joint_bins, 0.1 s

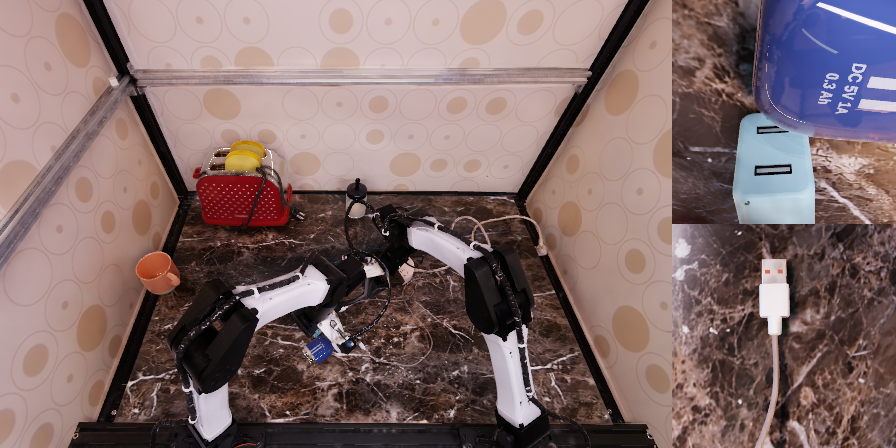R joints 29 128 103 -62 -28 -84, 350 -29 56, -19 43 -88, 92 39 -1, 35. L joints -44 105 72 -59 -16 91, 259 118 60, 16 22 -96, -70 71 4, 55. Camera -124 62 885, 64 0 -77, 0 -100 1

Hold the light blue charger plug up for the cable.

128 128 128 128 128 128 95 128 130 125 133 128 128 149
